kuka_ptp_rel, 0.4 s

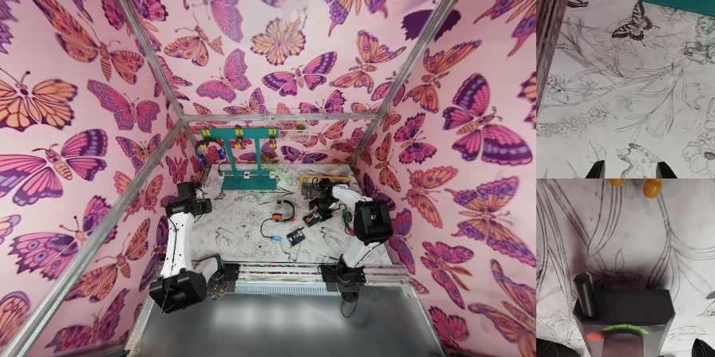R joints 8 104 69 -61 -14 67, 285 -219 49, -13 24 -96, -86 -51 -1, 85. L joints 17 63 62 -61 4 4, 254 373 197, 49 8 -87, 22 -98 3, 32. Camera -107 35 872, 63 3 -78, 2 -100 -2

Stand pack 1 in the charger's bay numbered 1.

R: PTP_REL {A1 0.51, A2 0.73, A3 -1.74, A4 2.51, A5 -0.04, A6 0.50}
R: GRIP(86.2)
L: PTP_REL {A1 0.82, A2 -0.05, A3 2.73, A4 -6.30, A5 -0.73, A6 0.00}
L: GRIP(33.9)
